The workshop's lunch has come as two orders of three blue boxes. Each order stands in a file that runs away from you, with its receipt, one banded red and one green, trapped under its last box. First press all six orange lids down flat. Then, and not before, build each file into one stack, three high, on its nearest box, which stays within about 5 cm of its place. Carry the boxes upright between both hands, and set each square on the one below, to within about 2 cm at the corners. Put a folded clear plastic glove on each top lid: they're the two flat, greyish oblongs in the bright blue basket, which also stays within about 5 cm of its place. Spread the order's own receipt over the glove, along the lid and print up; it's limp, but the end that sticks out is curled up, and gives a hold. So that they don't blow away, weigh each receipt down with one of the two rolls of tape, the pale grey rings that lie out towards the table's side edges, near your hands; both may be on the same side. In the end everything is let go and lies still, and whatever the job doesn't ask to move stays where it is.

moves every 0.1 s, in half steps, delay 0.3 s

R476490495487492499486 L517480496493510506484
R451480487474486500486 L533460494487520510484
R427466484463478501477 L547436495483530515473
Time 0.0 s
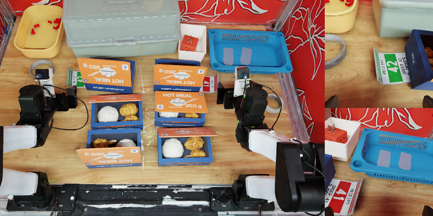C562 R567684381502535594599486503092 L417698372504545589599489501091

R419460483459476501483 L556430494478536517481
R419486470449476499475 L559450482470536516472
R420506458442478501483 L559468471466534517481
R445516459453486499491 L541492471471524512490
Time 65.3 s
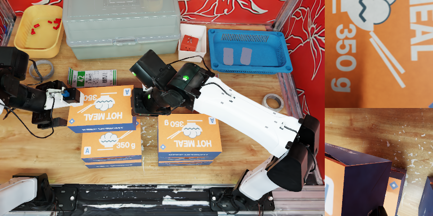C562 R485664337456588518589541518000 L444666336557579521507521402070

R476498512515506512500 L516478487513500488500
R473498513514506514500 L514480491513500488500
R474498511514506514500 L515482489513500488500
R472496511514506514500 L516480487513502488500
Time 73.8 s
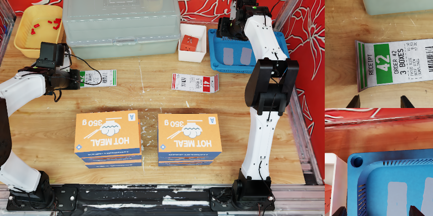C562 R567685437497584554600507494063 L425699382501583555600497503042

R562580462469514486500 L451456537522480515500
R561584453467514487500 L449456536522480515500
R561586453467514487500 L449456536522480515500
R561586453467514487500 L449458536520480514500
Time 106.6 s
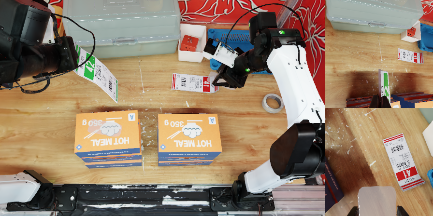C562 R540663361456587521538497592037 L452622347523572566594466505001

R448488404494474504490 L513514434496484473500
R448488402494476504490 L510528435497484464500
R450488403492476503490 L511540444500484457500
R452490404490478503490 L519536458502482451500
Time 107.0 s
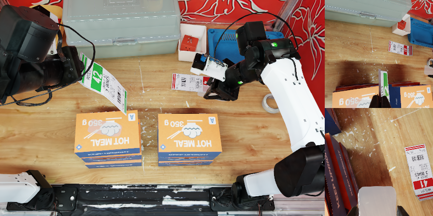C562 R532662348453587515524496597037 L458620334530571564591458505001

R455490407490480503490 L512542470504484458500
R458492406491482501504 L503542482504482467500
R459500408492482499500 L484546498503482486500
R462508412492484499500 L472550506503486503500
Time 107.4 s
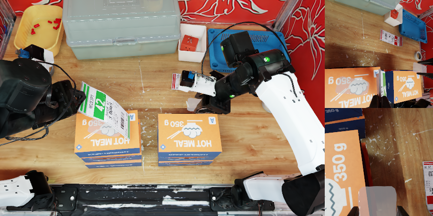C562 R523660334451587509510496599037 L458631321543565563581441506001

R476532437493490497500 L461556511502488518500
R487550463494498498500 L456562508500490526500
R497544486496502499506 L454570508501492537500
R497526497 L453578505499494545500
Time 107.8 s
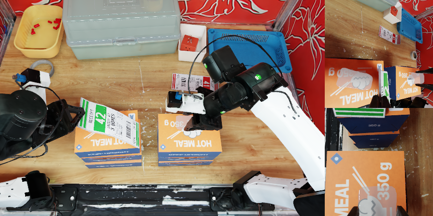C562 R517661320450587500497498600037 L455640319543564564579439509001

R495502502503502503517 L453584505499494545500
R499500497501502503517 L455586504500496543500
R500492494500502500521 L460584504501496535500
R503482493498502499511 L466578504502496527500
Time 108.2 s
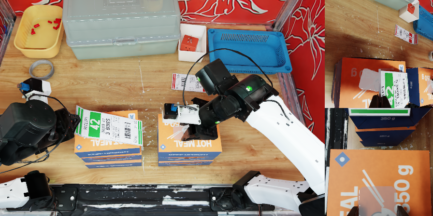C562 R516667319451587499497499600043 L450651319531571564587452511001

R506452496498504499505 L476548506504498517514
R508424501499506502500 L486518507507498509506
R508428501497506501500 L494498510507498505500
R526460517496520500500 L494496509506498507512
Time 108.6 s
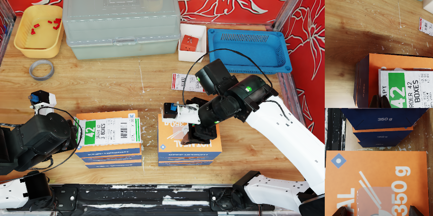C562 R516666319451587500498499600063 L445665318520576562593465513004

R542492536492536499500 L493498508503498508517
R552504555492546499500 L489492500503496508526
R549506562496550500500 L488486493503496508517
R545512565497548501494 L487464512496500509512
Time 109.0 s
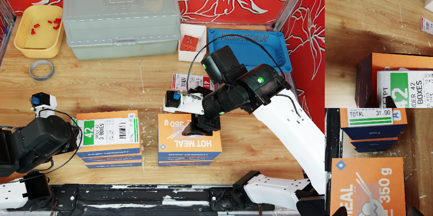C562 R518657325449586507507496600063 L445664318521575563593464512019

R542516568499548504494 L484442535491500512500
R529512552499536504500 L485448537491500512500
R526512549500534504500 L486486535489518517500
R523514550501534503500 L480524539489528523500
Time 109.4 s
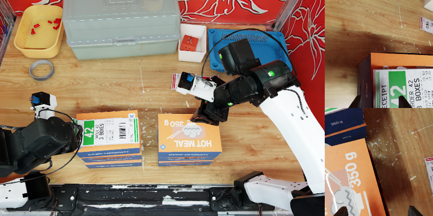C562 R525658336452586519532497595058 L443659321516575564593467515039

R529516552501536503500 L469532550489526522500
R530516555501538503494 L480538557490534524500
R532518560502538505494 L487538561492540525500
R529518557502536505500 L489534560496540522500
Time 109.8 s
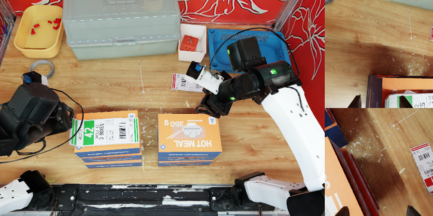C562 R529660344455585527547497588058 L436658329508579561596477517039

R531520557503538503500 L486532563499534514500
R529520559503538503500 L484530567501530509500
R531520557503538503500 L481528570502524507500
R530522559503540503495 L480528574503520503500
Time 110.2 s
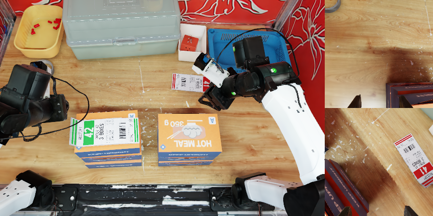C562 R534664353459584536562497578053 L431664338504583555599491506039

R531522557505540504495 L479528575506518502500
R531522557505538504500 L477528575506516500500
R533524558505540504500 L474526576506514500500
R533524558505540504500 L473526580507514498500
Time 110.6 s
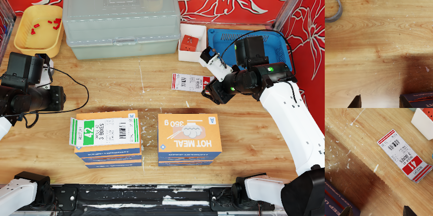C562 R538668362466584543575497566049 L424671349503585552600497501039

R530526555507540505500 L474528578507512498500
R531528553507540505500 L473524580507512498500
R530528555507542505500 L471522583507512498500
R530526555507542505500 L470518583509510499500
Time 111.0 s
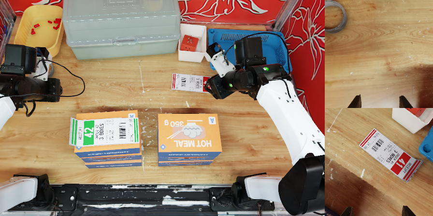C562 R543673370473583549586497552049 L418678359502586551600499498039

R531528553507542505494 L467510588512508498500
R531530551507542503494 L467508590513508499500
R530530549507542503500 L467510590512508498500
R530532549509542504500 L466514587512508498500
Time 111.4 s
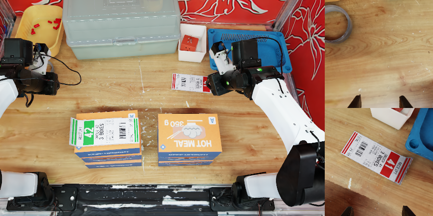C562 R547679377481582553593498535046 L412685369502587549600500495039

R528530548509542504500 L467514584509508499500
R526528543509538504500 L469512578509508499500
R520518536509532504500 L479504565510506497500
R518514531507528503500 L481502553508506497500
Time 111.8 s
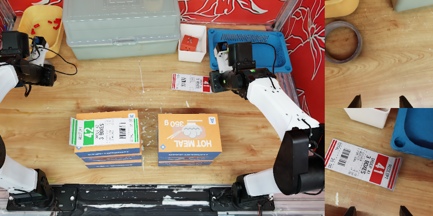C562 R551685383491582557598499518043 L406690380502587550600502493039

R517512528507524503500 L484502545508504497500
R516514526506522500500 L485502544506504496500
R513512520506520500500 L489504539506504496500
R512510518504518500500 L491502535504504495500
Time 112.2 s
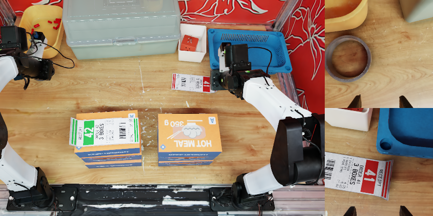C562 R554689387498581559600500505043 L402693388501586551600504491039

R511510515504516500500 L492500531504504495500
R509510514504514500500 L493500529505502493500
R507508514504512500500 L492500527505502493500
R506510513504512501500 L493502528505502493500
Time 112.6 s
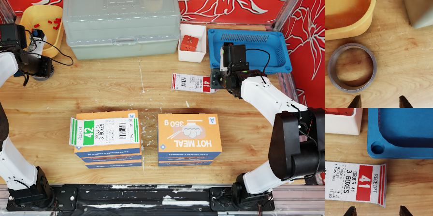C562 R556691389502580559600500497043 L400694391501586551599504490039

R505508510502510501500 L494500526504502495500
R503504508503506499500 L498496521504502495500
R504502506 L500496517504502495500
R502500505 L500494515505502493500
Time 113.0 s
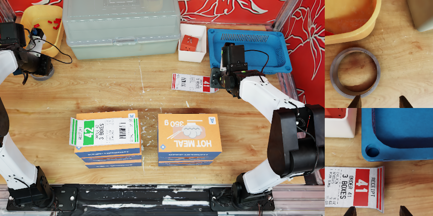C562 R557693391504580560600500493043 L399695393501586551599504490039

R502500505 L500494515505502493500
R503500503 L500494515505502493500
L499496513502502494500
L502498507
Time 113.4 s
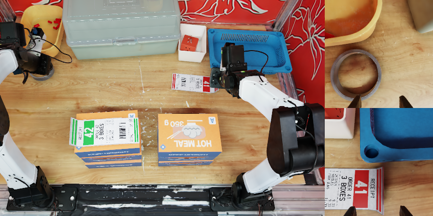C562 R557693391505580560600500492043 L399695394502586552599504490039

hold
hold
hold
hold
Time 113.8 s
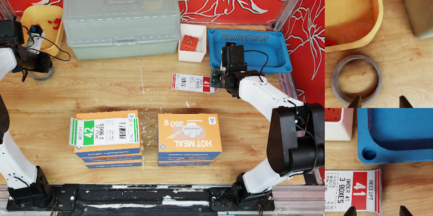C562 R558692392506579561600500491043 L399695396504585553599502489039

hold
L499502497
L499502497
hold
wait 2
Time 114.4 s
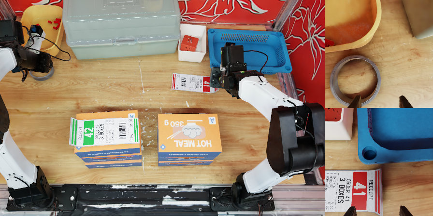C562 R558693392506579561600500491043 L399695396504585553599502489039

R496530509 L498528506
R495558519499500502500 L497556512502498501500
R494572521 L498568516
R495566524 L499574514
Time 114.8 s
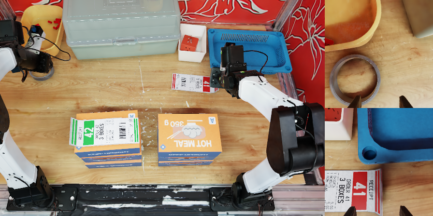C562 R558693392506579561600500491043 L399695396505585552599502489039

R495548528506500502500 L500568517
R496528531509500504500 L500550517506498500500
R499518525507500503500 L501538513506498500500
R500506517507500503494 L503520508506498502500
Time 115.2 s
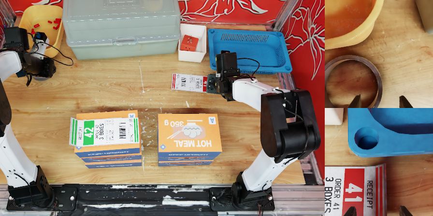C562 R557707393506582557600499491043 L398706398505586551599501489039

R499500513506500502494 L504512506
R501498509504500501460 L504508501504498501461
R502500505501500503462 L505510498500498500461
R501500503501500503485 L507512494500498500484
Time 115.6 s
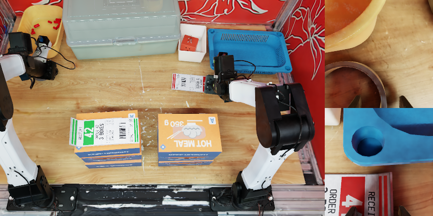C562 R557710396506580560600499491038 L398710400504585553599502489039

L507518488496498499495
L506514490496498499495
L503514488496498499495
R496478488 L505498476
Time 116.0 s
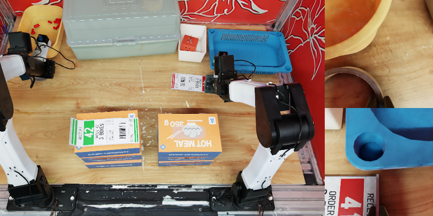C562 R557709396506579561600500491001 L398710401504583555599503489007

R492452476 L506480464
R490434466 L507458455494498500495
R486418464 L505434455494498500495
R480418464 L502410467
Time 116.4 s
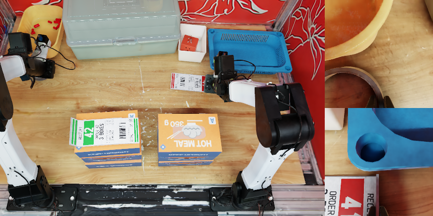C562 R556709396505580560600500491001 L398709400504583556599503489007

R482426463 L500398472
R490444477 L498418484
R497454490 L496442494
R503468497 L492460503506500502495
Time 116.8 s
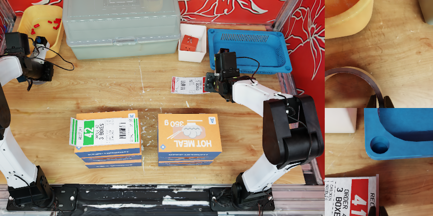C562 R553699390503580560600502492001 L399703392504586551599501490007

R503470499 L493464506506500502495
R501468503 L492462510508500501495
R500466504505502498500 L490462513510500502495
R500468506507500498500 L490464513510500502495
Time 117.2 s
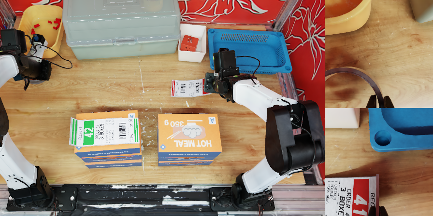C562 R553697389504581558600501492001 L400700390505587550599500490007

R500476506 L494470510510500502495
R501490503 L500482506
L501494503
hold
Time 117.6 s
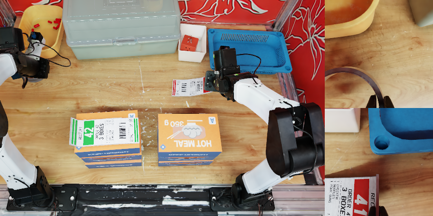C562 R553693389505580560600501491001 L399696391504585552600501491007

hold
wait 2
L502504501
L503504499
L501506498
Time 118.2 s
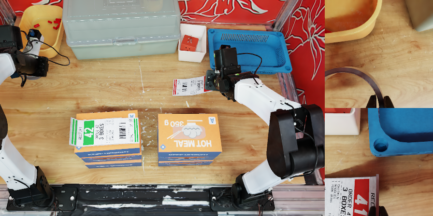C562 R553693389505580560600501491001 L399695392504584554600502490007

L501506496
L501506496
L501506496
L501506496
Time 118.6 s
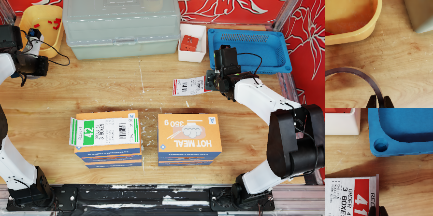C562 R553693389505580560600500491001 L399695392504584554599502490007

L501506496
L501504496
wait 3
R497474497500500506500 L517488483498504499495
R494448493499498513500 L533474466498506499495
R492424488499496519500 L550460449498508499495
R492410482500496522500 L557448443500510500495
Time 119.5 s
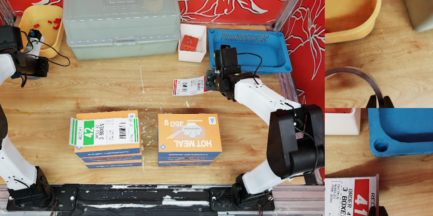C562 R553693389505580560600501491001 L399695392504584554599502490007

R494412472498496523500 L562450441500512500495
R495420464495498524500 L559460437496510500495
R490428455490498524500 L556466434494508500495
R488432450490498524500 L554468433492508499495
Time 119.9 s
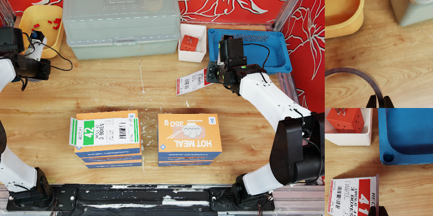C562 R551678390496577564599509495001 L406687385506583556599503485007

R485432447491498522500 L552466433492506499495
R482434441492498520499 L550468434491504501495
R479436438491498518500 L551468432491504501495
R476438435491500518500 L549470431491504501495
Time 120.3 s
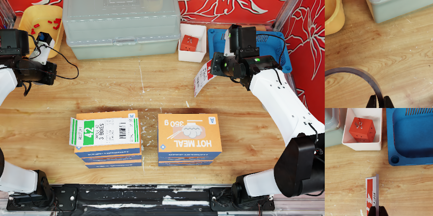C562 R548665386487576563598519497001 L415680376511582556597502478007

R474442430492500516500 L545470430491504501495
R469446425492498516500 L545470430490504503495
R472448424490498515500 L544470431490506503495
R473446427490500513500 L544468433490506503495
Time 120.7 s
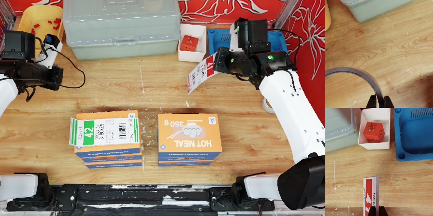C562 R546653379481575564596526498001 L424673368514582555596502472007

R473448427490500513500 L542460437493506502495
R473450427490502513500 L541450439495508502495
R477450427490502513500 L542446441497508501495
R478450429491502512500 L541446441497508503495
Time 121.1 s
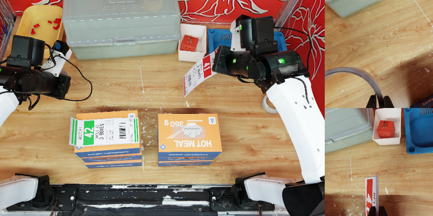C562 R540642370474573563595532501001 L433668358518584552593502464007

R480450430491504512500 L539450440495510502495
R482452431492504510500 L536450441495510502495
R486454432492506510500 L536450441497512503495
R488456433492506510500 L536448441497512503495
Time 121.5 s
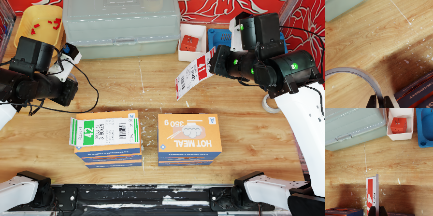C562 R534631361468572562592539503001 L442660350524583550589501455007

R489460431490508509500 L536450441497514503495
R487462428491508507500 L534450442497512503495
R489480425491508507500 L534458440496514505495
R489496425490510505500 L537462439496514505495
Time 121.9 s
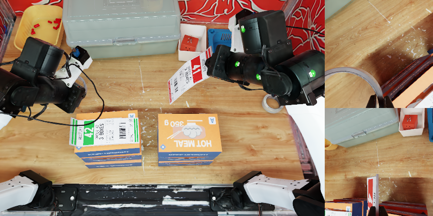C562 R529621351462569561589545505001 L451652342530583547583501445007

R494526427488512502500 L539474440496514505495
R499536431492514503500 L541484441495512507495
R516556444495516502500 L542502443495512507495
R527572455494518498500 L542514448498510506495
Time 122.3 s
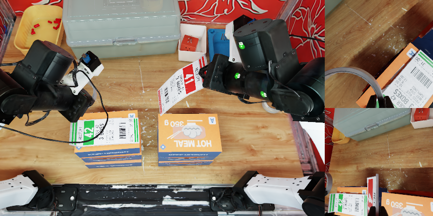C562 R523616338456569558587549508001 L460645332537583542575500434007

R540574479497518497500 L537534455499506504495
R548570498501518496500 L534550462500504504495
R555570509502514494500 L531560471502500501495
R556568511505512493500 L532558478505500498495
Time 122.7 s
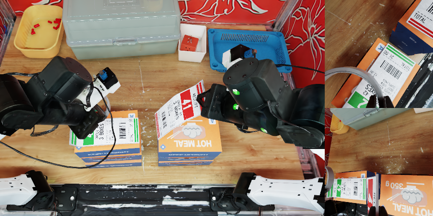C562 R524626327457571556587548506001 L469646321541585535565500424007

R551570512504506491500 L524556492506496496495
R543572506503500488500 L520552504507494494495
R534578507501498486500 L515532512507492494507
R529582503502494484500 L510516513509492493500
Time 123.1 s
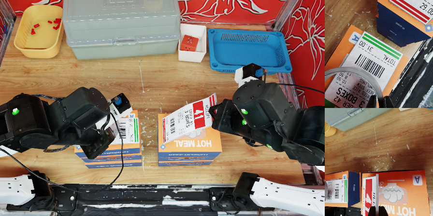C562 R535636327463570560589546500001 L473659314539587530561500420007

R525584503501494486500 L507504509506494496519
R523584502501496486500 L504502506503494499518
R516584504502496490500 L502492507502494501527
R511584504503496493500 L500484504502496501517
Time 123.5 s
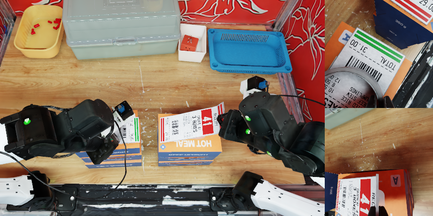C562 R542648328469573561592539500001 L474663315542585533562500421013

R507558505503498497514 L500462506502496501509
R498528506503498499506 L498440506
R495508507502498501516 L474436516501490503500
R497506503502498501511 L448448523500486504500
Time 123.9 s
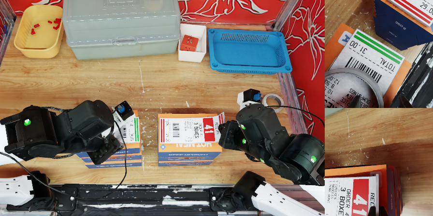C562 R545661327472575560594534501004 L475662315542584533562500422040

R501502496500500500525 L419478530499480508500
R506498490498500499517 L407492530500480511500
R508498490498502499509 L431498516499490508500
R512474509491502494505 L433504517499492508500
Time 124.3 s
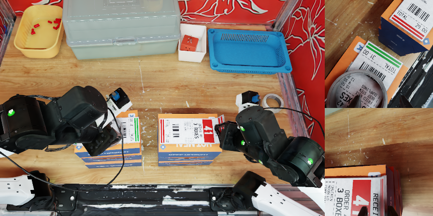C562 R544661328471574561594535502027 L470652319542583537567499426040

R514452529485504488500 L432510520497490507500
R511460528485504488500 L444512517497492507500
R520506525482502484500 L446510511497494507500
R540546518479506483500 L448512512497494507500
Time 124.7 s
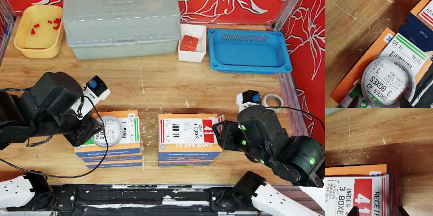C562 R545656330474575561594534498039 L459651324538582542575500434040

R553552523479514483500 L444512517497490507500
R551562529478510485500 L442512516497488507500
R550564532481506488500 L445512515496490505500
R553558536487504490500 L447512515496490505500
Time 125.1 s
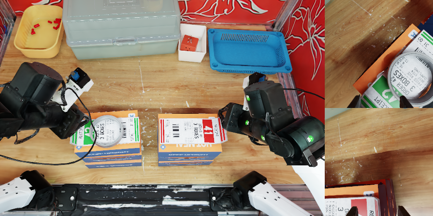C562 R551656337484580558595528488039 L449651328533582546580501440040

R550550541492500493500 L447514515496488505500
R548548547493498495500 L449514514497488503500
R548546547495498496500 L449516514497486503500
R547546549495496496500 L454514514497484501500
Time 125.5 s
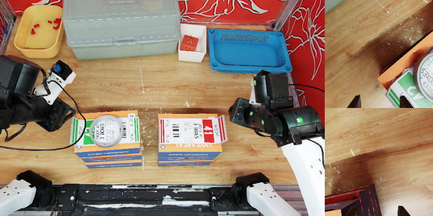C562 R561665343493586551595521478039 L440651332528582550586502449040

R549544550497496497500 L457514515497484501500
R549542550497496497500 L461512517500482500500
R551542550497498497500 L460510521500480500500
R551546550497498497500 L459508522500480500500
